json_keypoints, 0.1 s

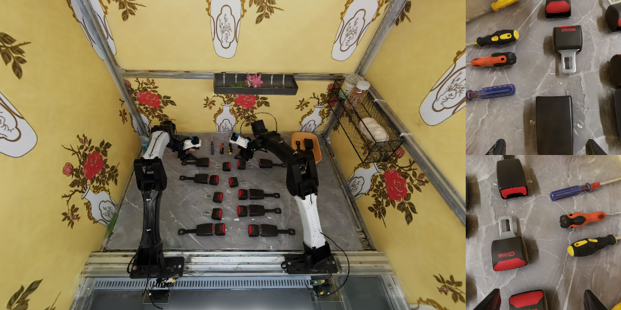R 518 -32 105, 24 64 -73, 96 -28 7, 67. L 523 193 93, 8 -73 -68, -99 2 -14, 65. Camera -137 26 899, 63 -3 -78, -3 -100 1
{"right": {"points": [489.2, -108.8, 192.9, 476.5, -19.7, 102.4, 559.8, -44.2, 108.5]}, "left": {"points": [513.9, 281.0, 174.1, 481.3, 194.4, 86.7, 565.2, 192.3, 98.5]}}

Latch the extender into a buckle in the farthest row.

{"right": {"points": [482.2, -86.4, 178.8, 452.8, 0.8, 90.1, 539.1, -15.0, 89.4]}, "left": {"points": [513.8, 280.9, 174.2, 480.9, 194.4, 86.7, 565.5, 192.3, 98.7]}}
